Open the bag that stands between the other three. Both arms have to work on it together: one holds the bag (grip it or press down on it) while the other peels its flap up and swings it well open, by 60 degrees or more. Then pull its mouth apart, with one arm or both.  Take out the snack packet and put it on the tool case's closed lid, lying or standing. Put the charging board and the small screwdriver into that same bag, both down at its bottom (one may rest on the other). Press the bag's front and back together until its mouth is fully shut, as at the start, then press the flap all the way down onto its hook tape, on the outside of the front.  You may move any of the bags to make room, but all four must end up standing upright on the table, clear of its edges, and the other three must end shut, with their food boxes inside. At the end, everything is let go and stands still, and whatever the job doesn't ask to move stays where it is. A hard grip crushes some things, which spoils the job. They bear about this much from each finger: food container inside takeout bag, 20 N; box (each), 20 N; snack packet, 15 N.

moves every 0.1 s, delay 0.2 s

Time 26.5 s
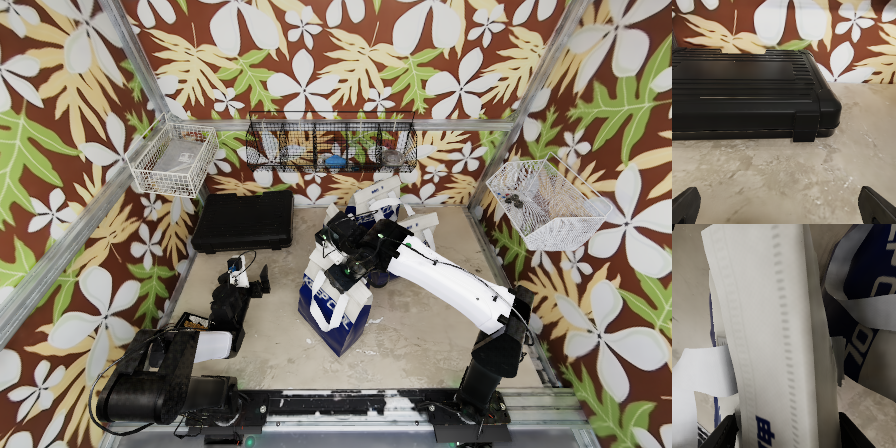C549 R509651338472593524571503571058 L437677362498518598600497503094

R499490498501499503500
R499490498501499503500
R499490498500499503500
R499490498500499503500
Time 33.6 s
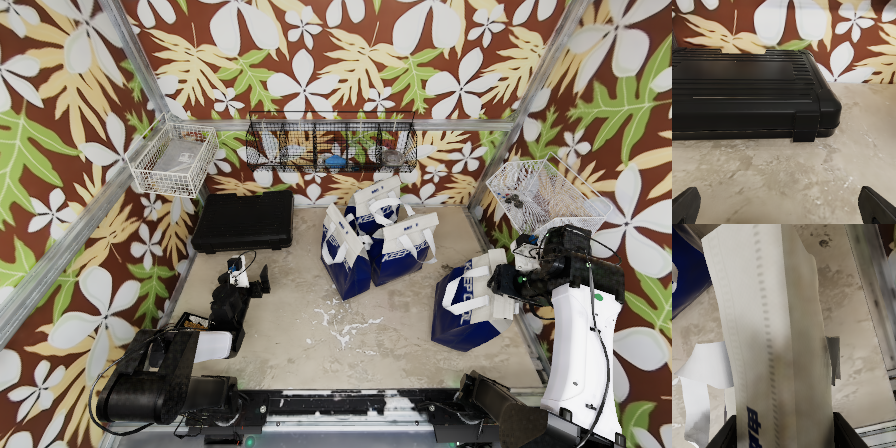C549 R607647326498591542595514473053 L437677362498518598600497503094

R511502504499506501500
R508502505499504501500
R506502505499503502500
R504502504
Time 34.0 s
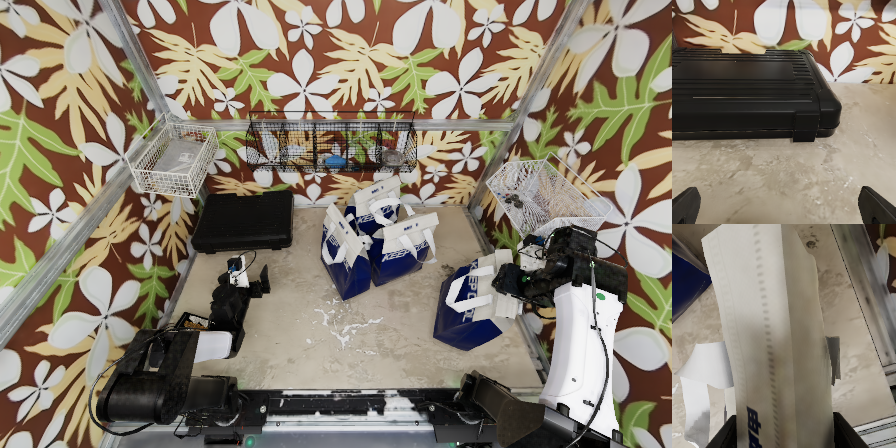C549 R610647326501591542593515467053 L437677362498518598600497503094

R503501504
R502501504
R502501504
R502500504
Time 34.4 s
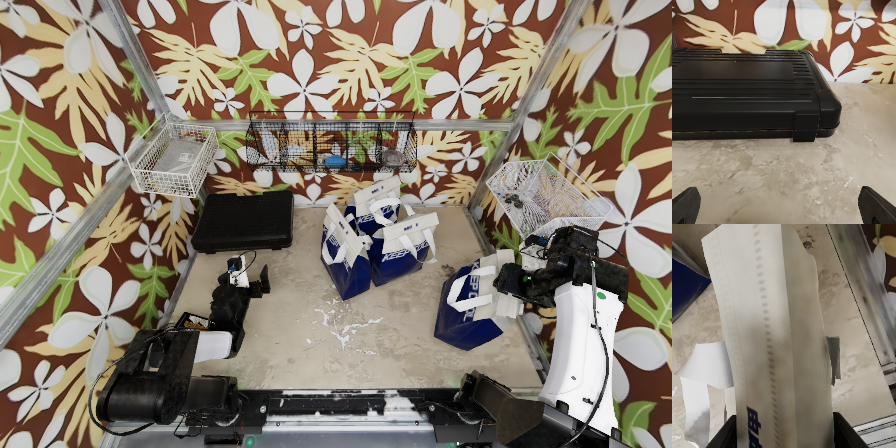C549 R610647326501591542593515466053 L437677362498518598600497503094

R501498503
R500497502
R500496501
R499498501
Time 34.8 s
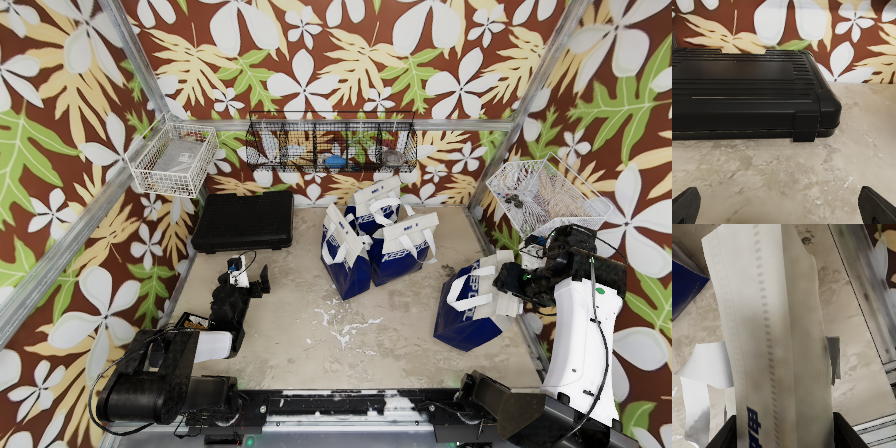C549 R611648327500591541592515465053 L437677362498518598600497503094

hold
hold
hold
hold
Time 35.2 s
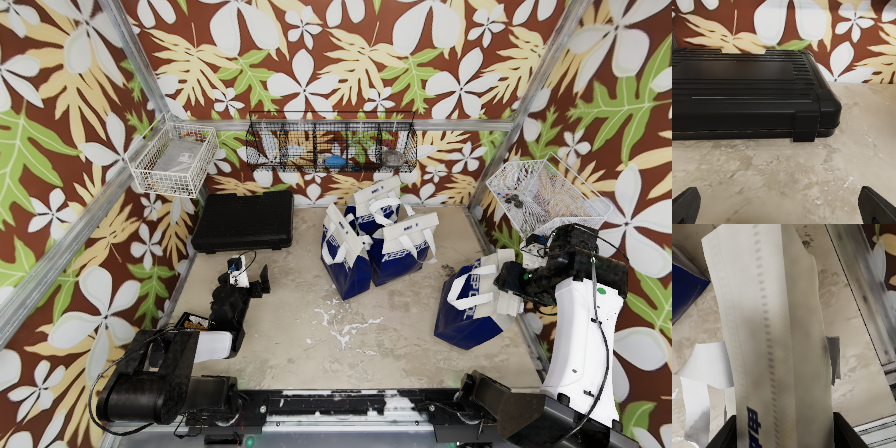C549 R611647327501591541592515464053 L437677362498518598600497503094

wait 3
R500501500
R500503500
R500506500
R500509499500500501500
R499510498
R498510498500500502500
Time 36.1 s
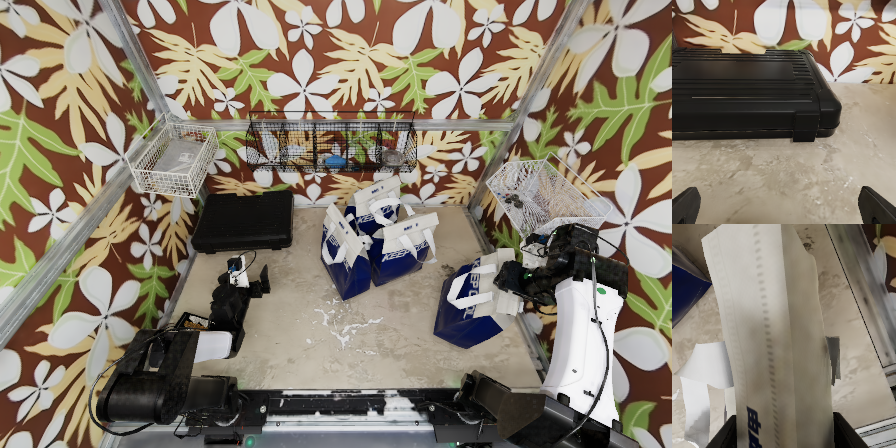C549 R611647328501591542592516465053 L437677362498518598600497503094

R499509498
R500507498
R500506498
R500505498499500501527
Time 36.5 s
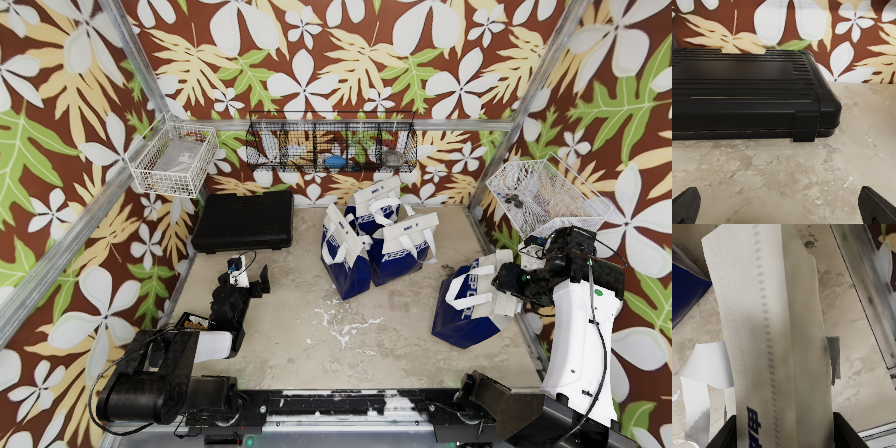C549 R611649328499591542592517465053 L437677362498518598600497503094

R499505498499500501527
R499506497499500501516
R500506496
R500506496
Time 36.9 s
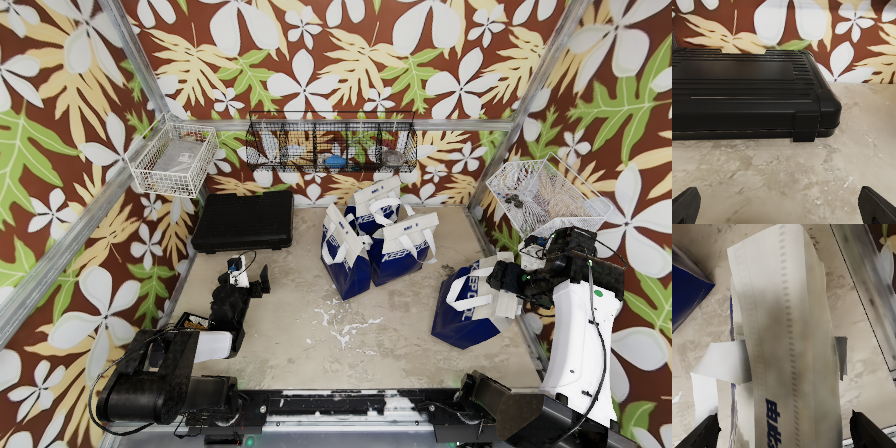C549 R611649328499590544592518465078 L437677362498518598600497503094

R500504497
R499502498
R499501498
hold
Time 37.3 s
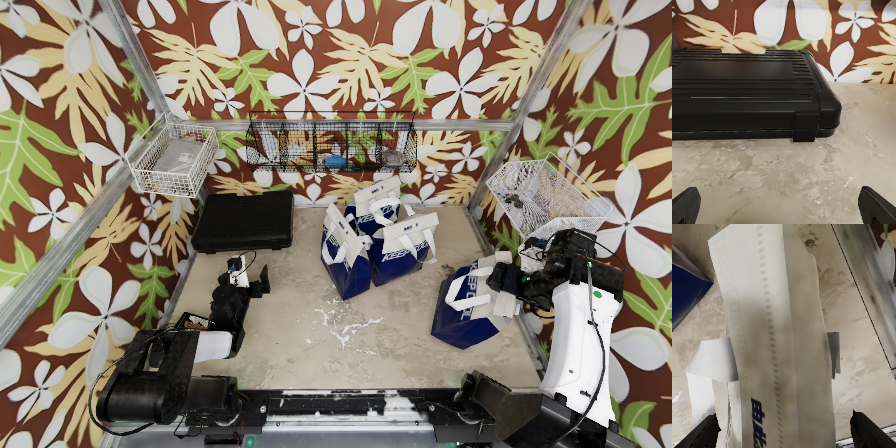C549 R611650327499590543592518464079 L437677362498518598600497503094

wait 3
R500496499500500498500
R500491499500500497500
R501476500503500493500
R503462500505501488500
R502450502508501485500
R502448500508503483500
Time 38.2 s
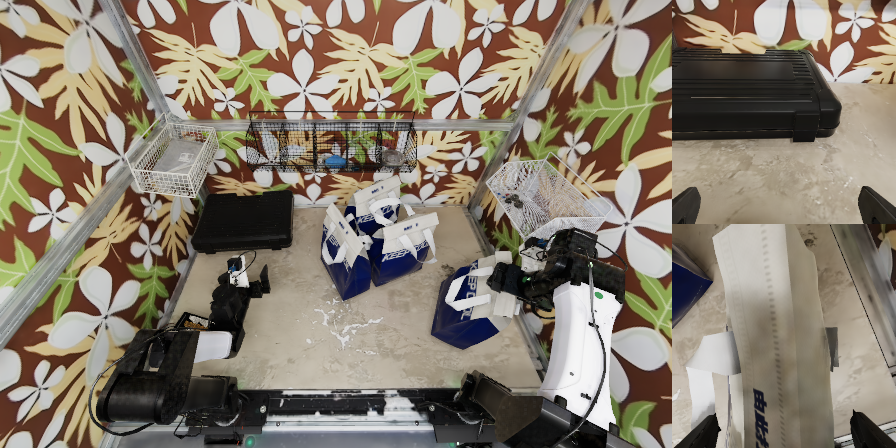C549 R611648327501590544592516465079 L437677362498518598600497503094

R489460502509499487500
R477472505510494490500
R468485508510491494500
R466489512511490496500
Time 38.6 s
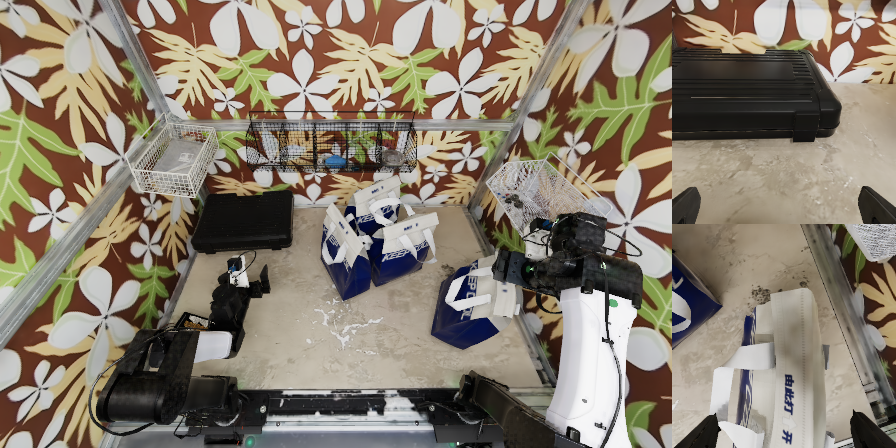C549 R607633329510584553596506472079 L437677362498518598600497503094

R473494514510493497500
R473494517511492498500
R470493519513492498500
R473491518513493498500
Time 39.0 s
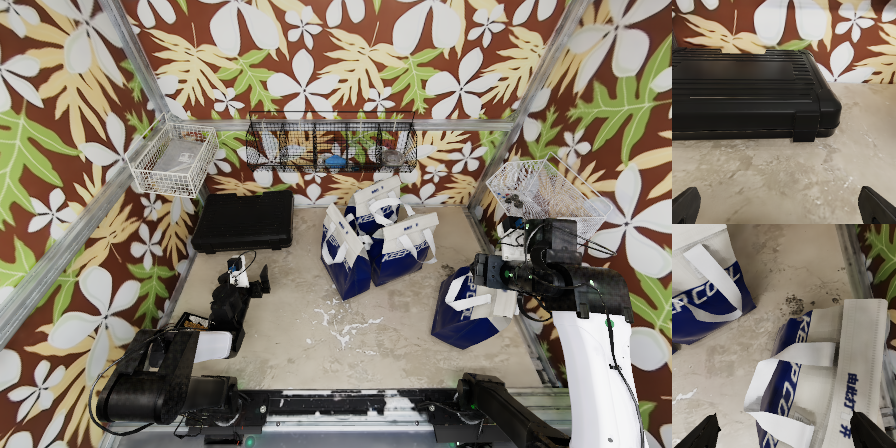C549 R594632330503579561599505490079 L437677362498518598600497503094

R470491517514493499500
R469492518515493500500
R469493516514493500500
R467493515516494502500
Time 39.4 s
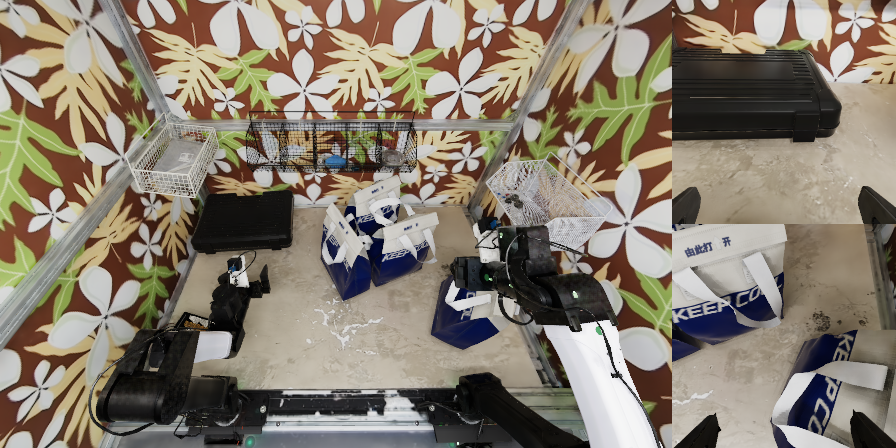C549 R583633333494574567600503506079 L437677362498518598600497503094

R465493515518495503500
R465493514518496504500
R464492514519496505500
R463491515520497506500
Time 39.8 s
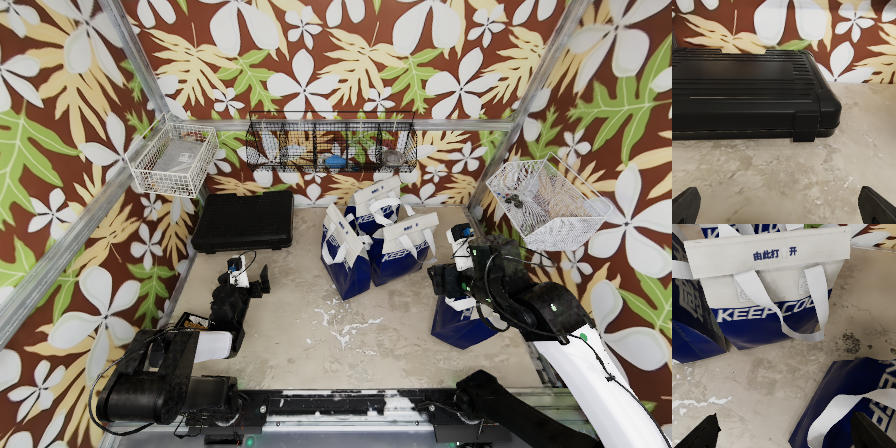C549 R570636334483568572598501521079 L437677362498518598600497503094

R462492513520496507500
R462492515519497508500
R461492517519497509500
R461492517518497509500
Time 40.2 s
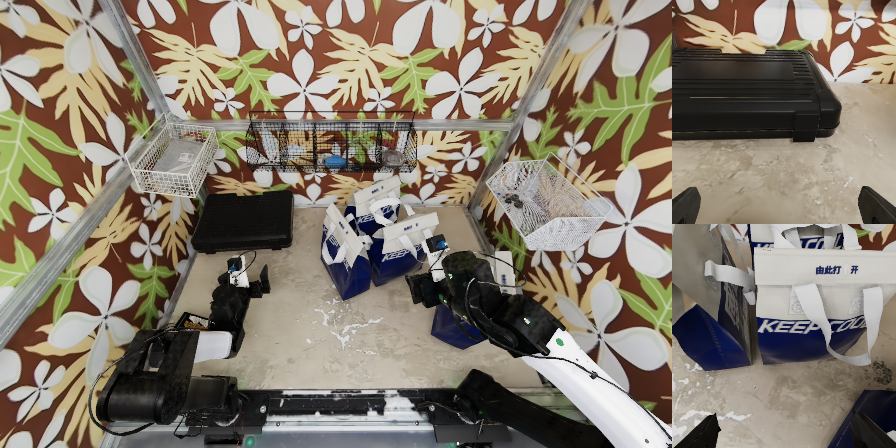C549 R557640335473559577594499533079 L437677362498518598600497503094

R460496519516497509500
R460498520515498509500
R461499521514499508500
R471493517512500508500
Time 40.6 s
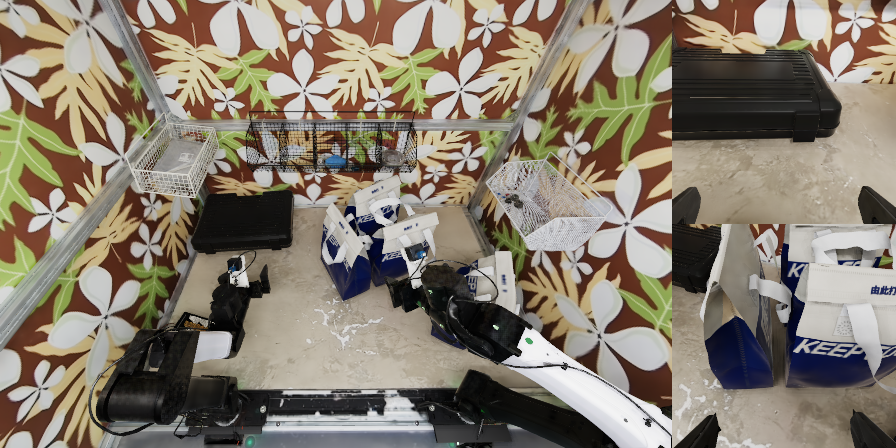C549 R545645338465549580591499541079 L437677362498518598600497503094

R475489516511500508500
R479488514510501508500
R478493512509500507500
R481497511508500505500
